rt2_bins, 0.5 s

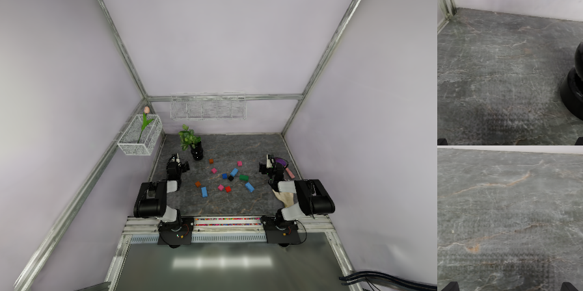R 375 -292 80, 90 2 -44, 2 -100 1, 77. L 383 338 93, 89 13 -44, 16 -99 3, 94. Camera -117 55 900, 63 0 -78, -1 -100 0

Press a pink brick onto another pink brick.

0 137 174 129 128 196 135 107 128 128 128 128 128 128 0
